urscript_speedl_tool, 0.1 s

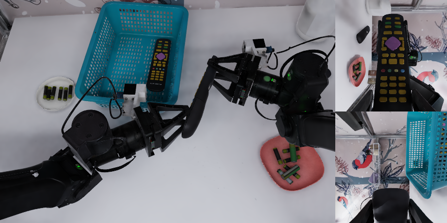R 81 525 382, -92 1 39, 1 100 -1, 47. L 11 522 265, 91 5 40, 4 -100 3, 51. Camera 724, -3 88 47, 100 3 0

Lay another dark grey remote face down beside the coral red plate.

speedl(in_tool([0.000, 0.016, 0.001, -0.04, -0.01, -0.05]), a=5) # right
rq_move(251) # right
speedl(in_tool([0.001, 0.003, -0.001, 0.00, 0.00, 0.00]), a=5) # left
rq_move(207) # left
